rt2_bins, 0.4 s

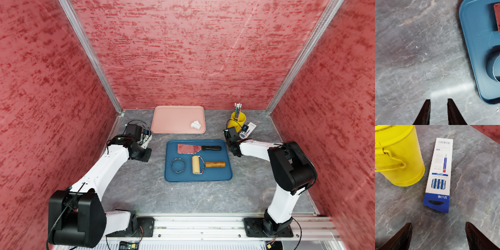R 429 -264 52, 59 -47 -65, -60 -80 4, 65. L 296 271 118, 31 -9 -95, -27 -96 0, 20. Camera -52 59 797, 63 -1 -77, 0 -100 1

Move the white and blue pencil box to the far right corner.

0 128 128 128 129 128 129 62 128 128 128 128 128 128 199
